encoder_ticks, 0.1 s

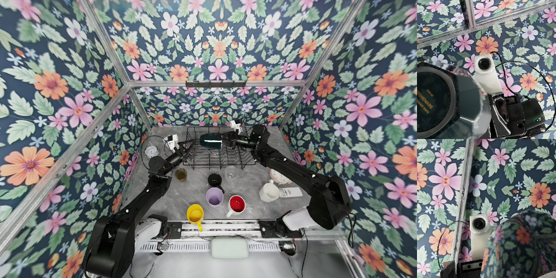R joints 26 90 66 23 -48 79, 358 9 324, 28 96 -2, 17 -7 -98, 6. L joints -11 67 30 56 41 -89, 316 129 312, 58 -78 21, -32 3 95, 95. Camera -48 64 801, 63 0 -77, -1 -100 0
2347,3076,2799,2315,1506,2949,6,1923,2811,2384,2681,2509,1039,95

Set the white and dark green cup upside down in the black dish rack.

2346,3066,2807,2388,1506,2953,0,1923,2811,2384,2681,2509,1039,95
